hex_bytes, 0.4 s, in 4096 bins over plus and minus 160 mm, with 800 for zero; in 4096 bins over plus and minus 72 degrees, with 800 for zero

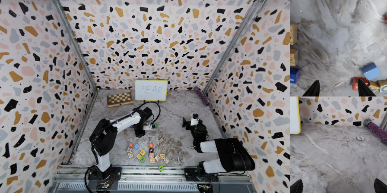R 365 784 459, 3 25 97, 100 -8 -1, 94. L -32 815 350, -4 100 -4, 26 -3 -97, 50. Camera 883, 1 75 66, 100 -2 0

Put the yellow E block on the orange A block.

8008008008008008000006DBBF088D80980B5A7773
